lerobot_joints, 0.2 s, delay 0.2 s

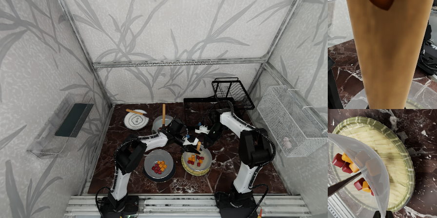R joints 8 106 79 -78 -24 -35, 267 -197 96, -29 37 -88, 57 -67 -47, 5. L joints -45 118 77 0 72 45, 214 -136 152, -50 -84 -21, -84 53 -10, 17. Camera -132 36 904, 67 1 -75, -3 -100 -4
{"right_j1.pos": 8.3, "right_j2.pos": 106.1, "right_j3.pos": 79.4, "right_j4.pos": -78.2, "right_j5.pos": -24.1, "right_j6.pos": -34.8, "right_grip.pos": 6, "left_j1.pos": -44.9, "left_j2.pos": 117.7, "left_j3.pos": 76.7, "left_j4.pos": 0.2, "left_j5.pos": 71.6, "left_j6.pos": 45.3, "left_grip.pos": 17}

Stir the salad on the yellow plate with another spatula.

{"right_j1.pos": 8.3, "right_j2.pos": 106.1, "right_j3.pos": 79.4, "right_j4.pos": -78.2, "right_j5.pos": -24.1, "right_j6.pos": -34.8, "right_grip.pos": 2, "left_j1.pos": -47.0, "left_j2.pos": 118.6, "left_j3.pos": 77.0, "left_j4.pos": 0.3, "left_j5.pos": 70.3, "left_j6.pos": 24.6, "left_grip.pos": 0}
